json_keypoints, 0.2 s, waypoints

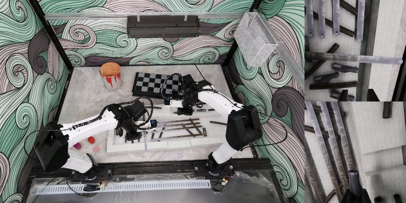R 274 -152 116, 6 26 -96, 99 -15 2, 12. L 155 70 108, 3 -26 -96, -99 -13 0, 22. Camera -180 21 918, 55 -3 -83, -4 -100 1
{"right": {"points": [267.4, -183.2, 232.2, 258.7, -150.0, 116.1, 289.9, -154.7, 116.7]}, "left": {"points": [151.6, 101.8, 223.5, 134.1, 67.7, 107.8, 176.0, 73.1, 107.6]}}

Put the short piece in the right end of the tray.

{"right": {"points": [253.7, -213.2, 234.9, 250.0, -179.0, 119.5, 269.9, -181.5, 119.8]}, "left": {"points": [157.5, 75.0, 226.7, 144.1, 37.8, 111.5, 184.9, 43.6, 112.3]}}
